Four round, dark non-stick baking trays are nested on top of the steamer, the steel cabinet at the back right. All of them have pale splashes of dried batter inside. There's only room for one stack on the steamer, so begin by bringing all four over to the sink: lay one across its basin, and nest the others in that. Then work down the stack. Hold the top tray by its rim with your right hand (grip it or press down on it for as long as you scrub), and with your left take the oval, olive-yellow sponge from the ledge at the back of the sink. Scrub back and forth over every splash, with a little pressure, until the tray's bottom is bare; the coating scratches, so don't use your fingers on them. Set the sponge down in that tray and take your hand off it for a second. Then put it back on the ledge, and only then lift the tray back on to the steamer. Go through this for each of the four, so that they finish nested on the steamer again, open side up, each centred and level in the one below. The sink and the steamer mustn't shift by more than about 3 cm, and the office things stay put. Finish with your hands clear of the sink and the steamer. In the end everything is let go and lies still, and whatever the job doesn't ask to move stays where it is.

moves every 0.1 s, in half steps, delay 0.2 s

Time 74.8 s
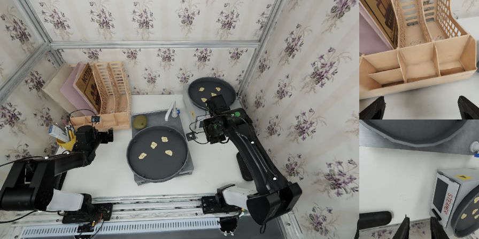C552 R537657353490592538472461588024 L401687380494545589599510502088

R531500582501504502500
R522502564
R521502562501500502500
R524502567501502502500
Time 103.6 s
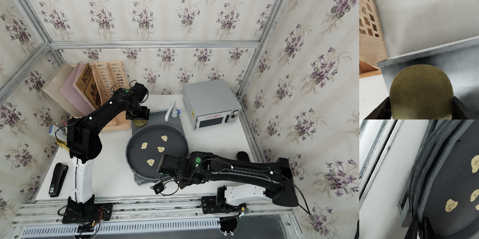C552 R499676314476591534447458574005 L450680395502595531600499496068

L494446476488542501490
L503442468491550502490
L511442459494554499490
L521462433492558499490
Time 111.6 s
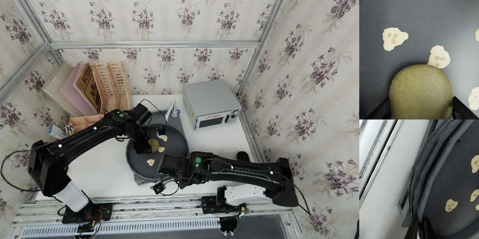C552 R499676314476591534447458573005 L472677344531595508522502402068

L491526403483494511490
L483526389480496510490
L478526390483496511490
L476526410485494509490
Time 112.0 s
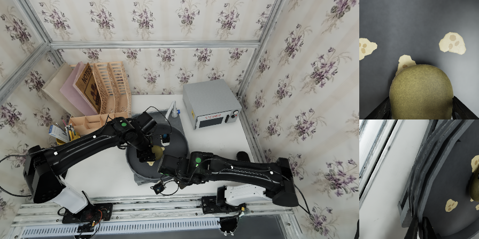C552 R499676314476591534447458573005 L474676331531595508522501402068

L487528467492494509490
L498530527499492506490
L508530565508494504490
L516530589507496502490
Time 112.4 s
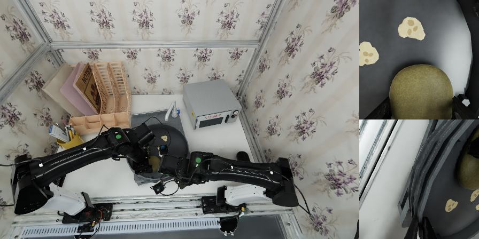C552 R499676314476591534447458573005 L472677325530595506522499402068

L521528608505498504490
L520530601505498504490
L503528540496500505490
L486526478489502509490
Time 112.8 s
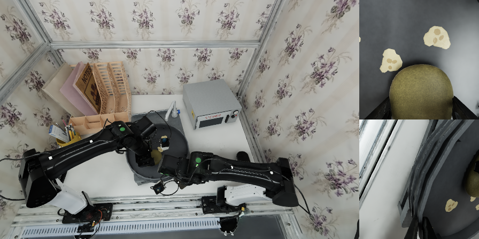C552 R499676314476591534447458573005 L474677336530595508525501403068

L475524448483502511490
L464524424483502511490
L454524404485500509490
L458526411485500509490
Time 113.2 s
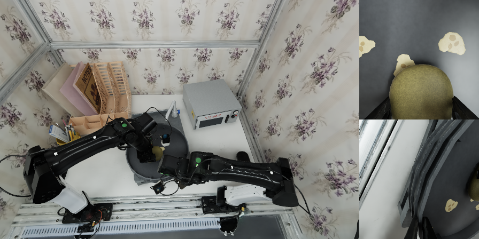C552 R499676314476591534447458573005 L473677335531595508524501403068

L489526463491498507490
L523528517497496502490
L548528552506496498490
L565526571506496495490
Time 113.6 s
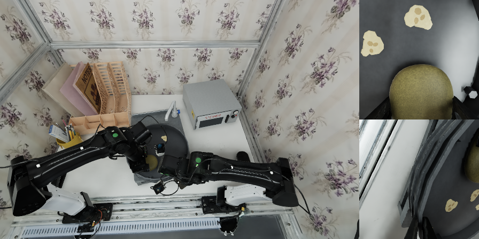C552 R499676314476591534447458573005 L469677325529596505522499403068

L578526584506496495490
L571526579505498496490
L578526545499498496490
L582524515495498496490
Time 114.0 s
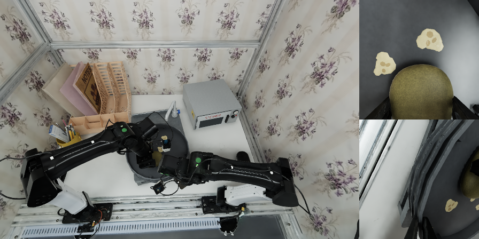C552 R500676314476591534447458573005 L477677332530595506522499403068

L583522499492498496490
L589524484492498496490
L592524474492496499490
L572524479492496499490
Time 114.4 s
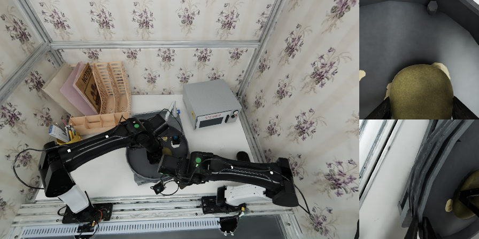C552 R500676314476591534447458573005 L488677334531595507523499403068

L520526500496496508490
L464530518499494516490
L448530525500496520490
L426532532499498516490
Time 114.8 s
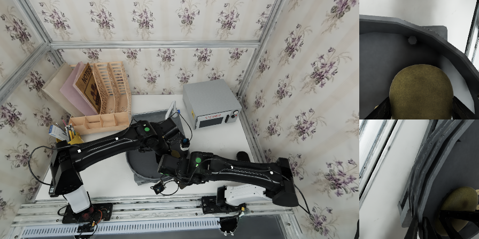C552 R500676314476591534447458574005 L493677331530595506522499402068

L408532538499498516490
L421532531498498514490
L474530502494500505490
L527530469488504497490
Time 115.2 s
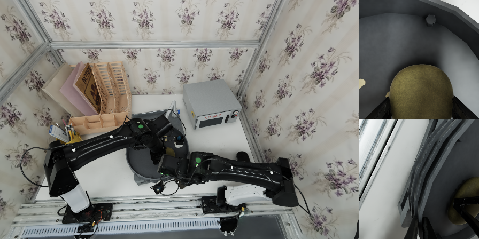C552 R500676314476591534447458574005 L483677337529595508525501403068

L541528461488504494490
L559526452488502494490
L577524443486502495490
L547528476492500503490
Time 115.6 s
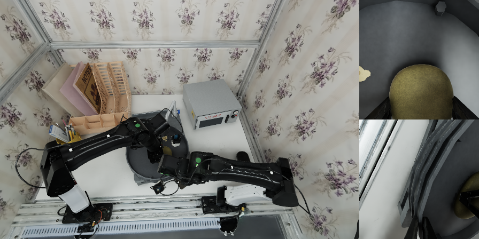C552 R500676314476591534447458574005 L487677334530595508524501403068

L517530515497498510490
L485532542503496513490
L477530548503494513490
L475532550503496513490
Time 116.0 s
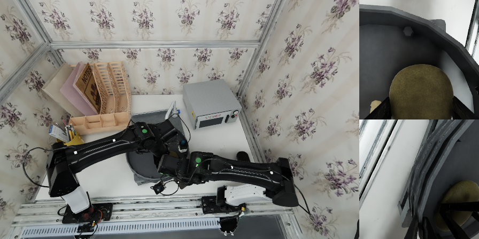C552 R500676314476591534447458574005 L491677331530595507522500402068

L476532547501498512490
L478534543501500512490
L478534540500498510490
L480536536500500510490
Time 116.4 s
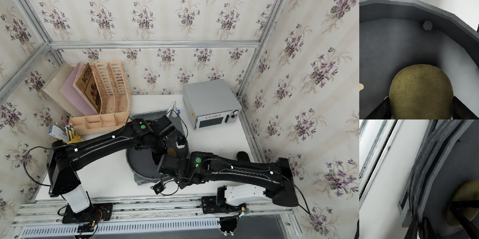C552 R499676314476591534447458574005 L488677336529595509523502403068

L483536533499500508490
L483536531497500510490
L483538531497500510490
L487538525497500510490
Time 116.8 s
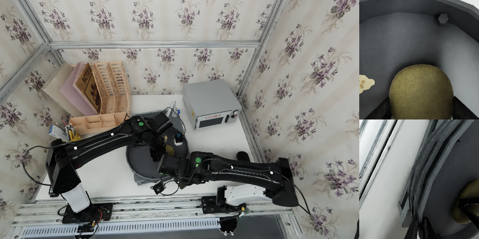C552 R499676314476591534447458574005 L486677339529595510523503403068

L490538523496498508490
L492538519496498508490
L494538518496498508490
L495538516496498508490
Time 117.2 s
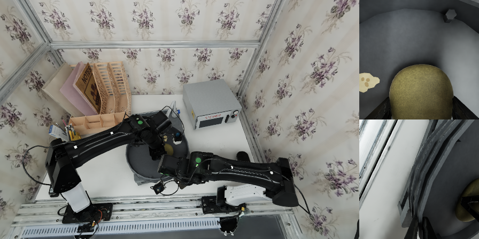C552 R499676314476591534447458574005 L486677340529595510523503403068

L500500500500500500490
L500500500
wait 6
L499502531498490501490
L499502561498478501490
L502504590497470500490
L502510574497474500490
L504514570497474500490
L504514573497470500490
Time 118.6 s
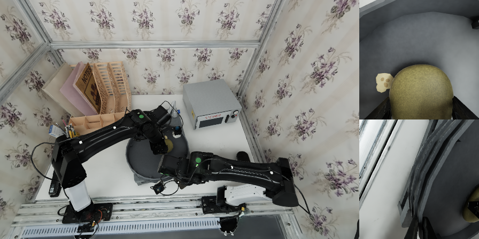C552 R499676314476591534447458574005 L485677350528595512533503405068

L506516592499464498490
L500518576500470500490
L495520514491480502490
L494522459482490504490
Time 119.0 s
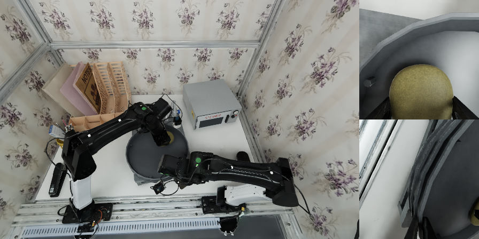C552 R499676314476591534447458574005 L486677361527595516545502411068

L494524436478494504490
L491522413479496506490
L489522395481496505490
L491522401482498506490
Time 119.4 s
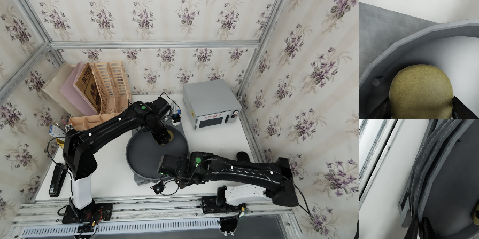C552 R499676314476591534447458574005 L485677359528595516549501413068

L502520453489500506490
L512520516500498503490
L516518541506498501490
L526516566
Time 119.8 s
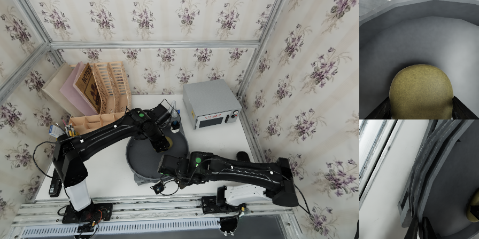C552 R499676314476591534447458574005 L485677350526596514548500412068

L530516588
L526518579
L494520522494506505490
L467522465485516509490
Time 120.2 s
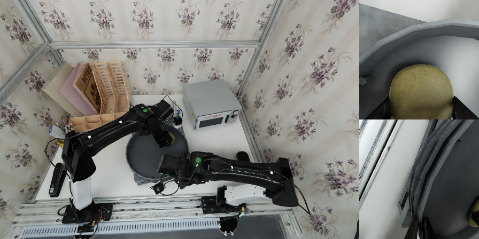C552 R499676314476591534447458574005 L489677360527595517549501413068

L457522445479518512490
L441522424479522512490
L432524409480522510490
L439524415480520510490
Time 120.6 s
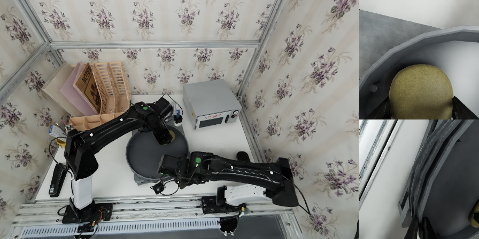C552 R499676314476591534447458574005 L486677359528595516544502410068

L481522446487522503490
L525520483497526492490
L546520497497530492490
L562518505497532492490
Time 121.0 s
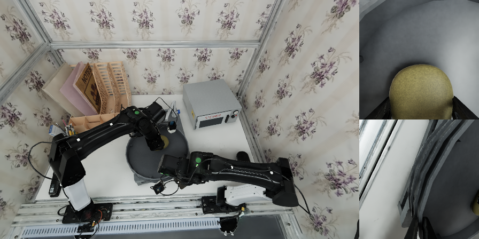C552 R499676314476591534447458574005 L480677351527596512536502407068

L542516480489524499490
L513520452482516504490
L490518425479512509490
L472518402481510508490
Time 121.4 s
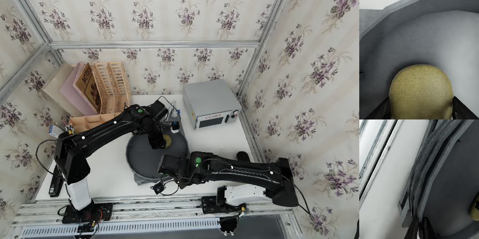C552 R499676314476591534447458574005 L483677353528595511528502404068

L459516385481510508490
L460518397481506508490
L502518435487504500490
L546518472494500489490
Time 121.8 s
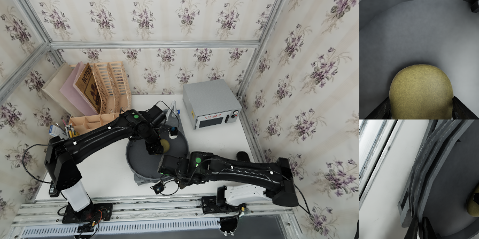C552 R499676314476591534447458574005 L479677342528596509524502403068

L570518486494500489490
L586516494493502491490
L547516512493502501490
L506518524495500506490
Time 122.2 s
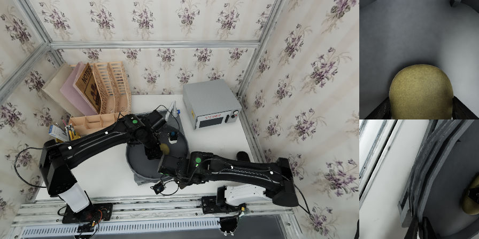C552 R499676314476591534447458574005 L484677340529595509524502403068

L470518526494500512490
L462516527495500514490
L458518528497500512490
L460520521496502511490
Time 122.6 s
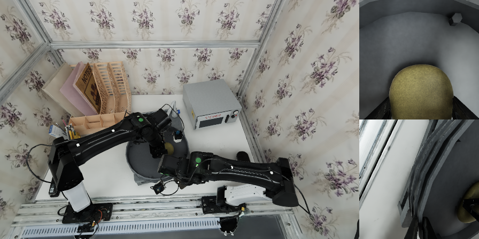C552 R499676314476591534447458574005 L485677343529595508523501403068

L464520518496502508490
L465520514496502508490
L467520510496500508490
L468520507496500508490
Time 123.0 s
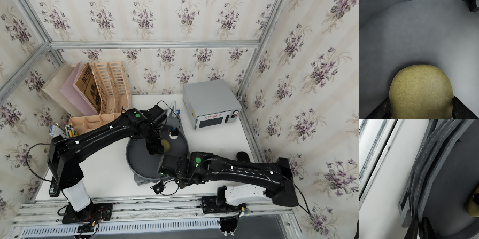C552 R499676314476591534447458574005 L481677347528596508523502403068

L466518509496500508490
L465518510496500508490
L466518509496500508490
L470518503496500508490
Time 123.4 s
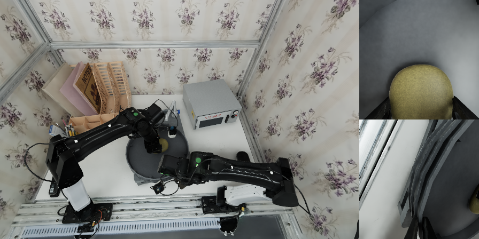C552 R499676314476591534447458574005 L479677348528596508522501403068

L474518500495498509490
L477516500495498509490
L479516499495498509490
L500500500500500500490
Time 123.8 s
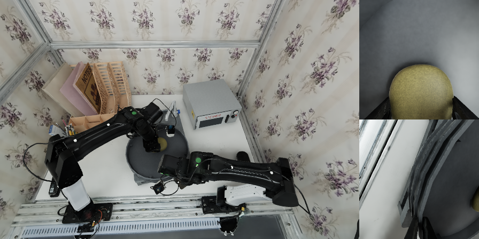C552 R499676314476591534447458574005 L478677349528596508522501403068

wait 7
L500500500500500500520
L500500500500500500520
L500500500500500500518
L506498501
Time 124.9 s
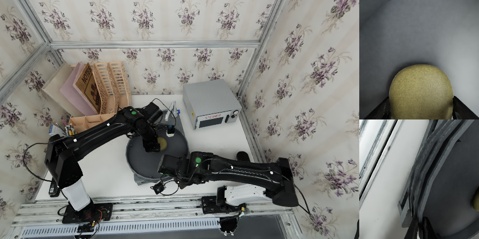C552 R499676314476591534447458574005 L477678349526596508523502403086

L508496501
L508496501
L503476500
L496456498496500495500
L486422495494500495500
L479392493491502495500
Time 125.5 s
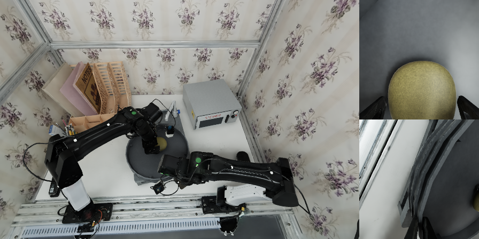C552 R499676314476591534447458574005 L476677349525596508523502403087

L481420489492502496500
L487462483490504500500
L492502476486504505500
L496504482490504503500
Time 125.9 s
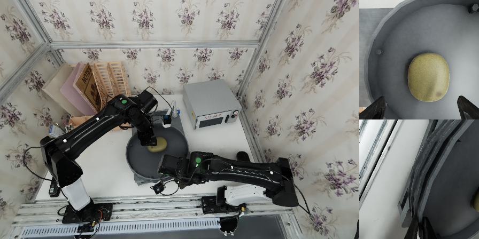C552 R499676314476591534447458574005 L473663350528596508524501403087

L503500490494502499500
L506496495
L508494497
L507494499
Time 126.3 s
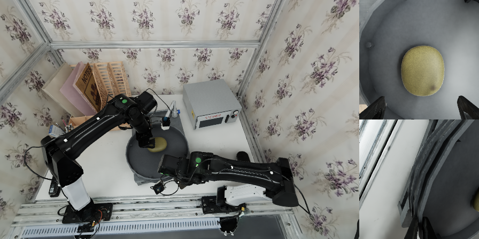C552 R499676314476591534447458574005 L473664348526596505523498403087

L506496501
hold
hold
hold
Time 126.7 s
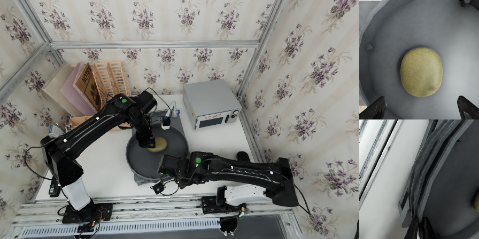C552 R499676314476591534447458574005 L473663348528596504523498403087

hold
hold
hold
hold
hold
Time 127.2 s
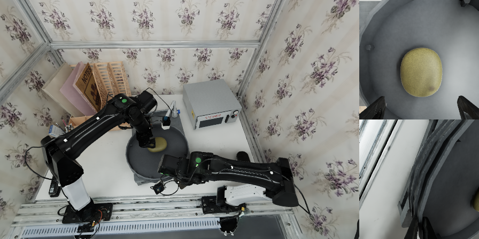C552 R499676314476591534447458574005 L473663348528596504523498403087

hold
hold
hold
hold
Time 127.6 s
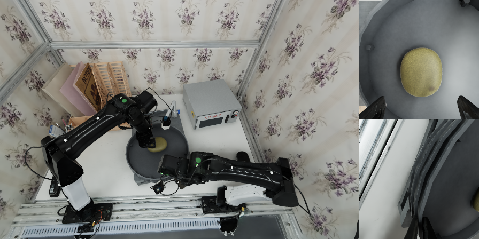C552 R499676314476591534447458574005 L473663348528596504523498403087

hold
hold
L506516501
L510530500
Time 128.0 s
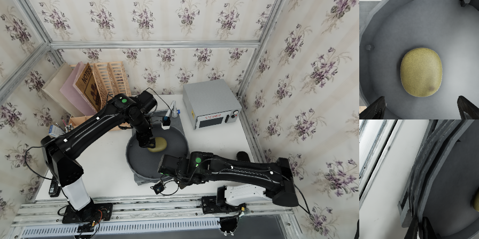C552 R499676314476591534447458574005 L473663348528596504523498403087

L514546502
L514548502
L518540504
L515534506
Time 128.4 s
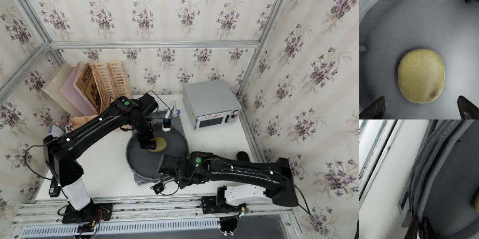C552 R499676314476591534447458574005 L474669348527596503522497403087

L512528506
L509526505
L505520504
L504520502
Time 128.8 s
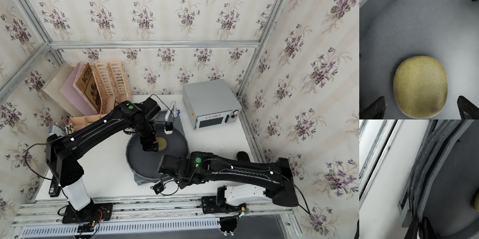C552 R499676314476591534447458574005 L476673349528596504522498402087

L504522502
L504524499
L506524501
L503520500
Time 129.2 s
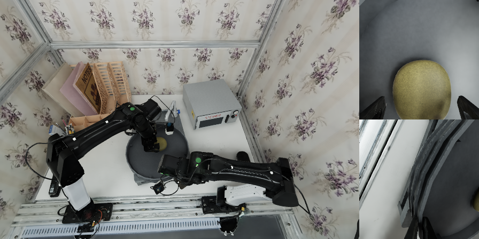C552 R499676314476591534447458574005 L477675349529596504522498402087

L500514500
L497510500
L497508500
L497508500
